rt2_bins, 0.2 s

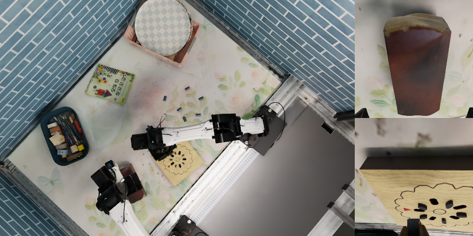R 256 44 74, -32 24 -92, -34 -93 -12, 12. L 307 236 138, 0 0 -100, -44 -90 0, 94. Camera 239 -26 1283, 6 -7 -100, -80 -60 0

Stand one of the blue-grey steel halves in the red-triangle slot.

0 126 132 128 127 129 130 231 129 129 129 129 126 129 0
